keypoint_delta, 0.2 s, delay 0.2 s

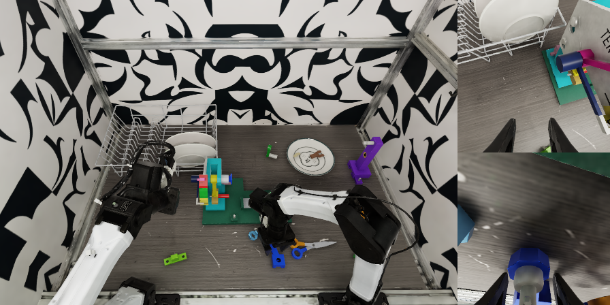R 160 870 290, 4 96 -29, 96 4 26, 47. L -163 676 386, 16 77 62, 97 0 -25, 33. Camera 887, 1 78 63, 100 -1 0

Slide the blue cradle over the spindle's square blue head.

R500501500503500502494499500 L500500500496500501504500499
